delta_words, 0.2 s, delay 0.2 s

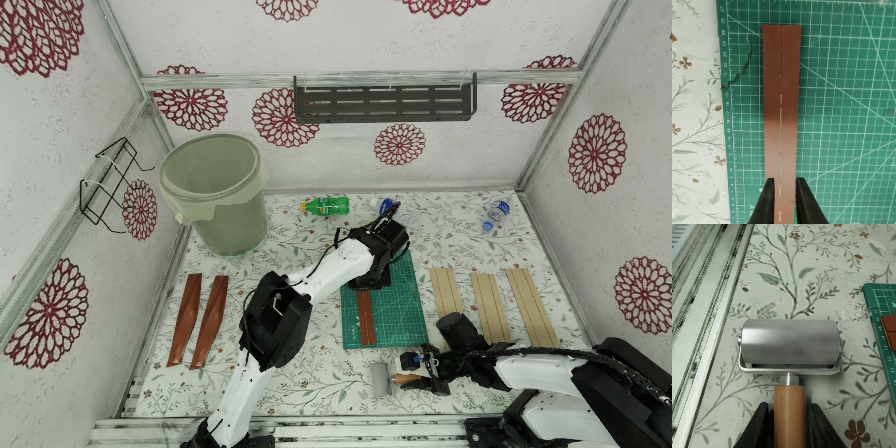R 146 859 244, -76 65 -5, -7 -1 100, 30. L 65 798 461, 0 97 24, 100 -1 5, 15. Camera 878, -1 77 64, 100 2 0

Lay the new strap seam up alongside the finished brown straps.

R left 2 up 2 away 2 tipaway 0 open 58 L right 0 tipaway 0 open 41
